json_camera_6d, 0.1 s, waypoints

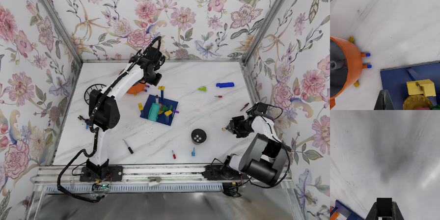R 343 96 929, -28 18 94, 19 97 -12, 16. L -66 -161 953, 9 10 99, 87 47 -13, 0. Camera 903, 0 -50 -87
{"right": {"position": [0.343, 0.096, 0.929], "rotation": [0.941, -0.146, 0.305, 0.192, 0.974, -0.124], "gripper": 0.016}, "left": {"position": [-0.066, -0.161, 0.953], "rotation": [0.480, -0.876, 0.041, 0.872, 0.472, -0.126], "gripper": 0.000}}

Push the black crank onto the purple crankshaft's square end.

{"right": {"position": [0.320, 0.062, 0.940], "rotation": [0.772, -0.545, 0.328, 0.535, 0.835, 0.128], "gripper": 0.000}, "left": {"position": [-0.097, -0.098, 0.997], "rotation": [0.548, -0.776, 0.313, 0.818, 0.417, -0.396], "gripper": 0.000}}
